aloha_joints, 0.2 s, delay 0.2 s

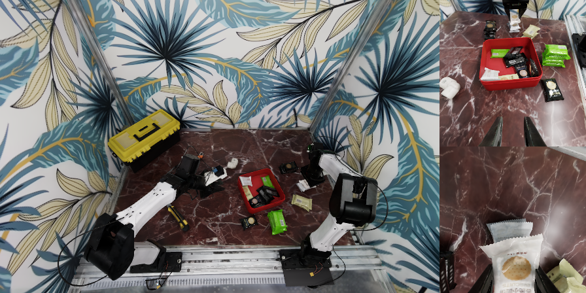R joints -13 101 70 -52 11 61, 323 -406 61, 5 -21 -98, -96 -29 1, 40. L joints -29 77 51 -21 41 35, 251 42 173, 12 -83 -55, -99 -16 2, 22. Camera -109 70 895, 62 -3 -78, -2 -100 2
[-0.501, 1.345, 0.893, -0.359, 0.718, 0.613, 0.26, -0.224, 1.754, 1.214, -0.908, 0.186, 1.058, 0.47]

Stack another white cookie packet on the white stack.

[-0.501, 1.345, 0.893, -0.359, 0.718, 0.613, 0.26, -0.228, 1.773, 1.236, -0.923, 0.173, 1.053, 0.44]
